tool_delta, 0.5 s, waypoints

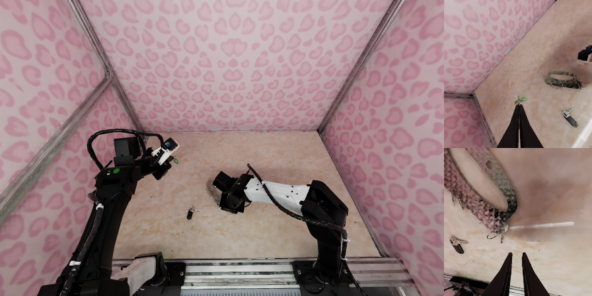R 21 763 281, -19 98 4, 96 20 -19, 16. L -207 534 392, 38 61 69, 66 34 -66, 1. Camera 800, -1 77 64, 100 1 0

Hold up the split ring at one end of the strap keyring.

R511488500520509533499 L500500500500500500499
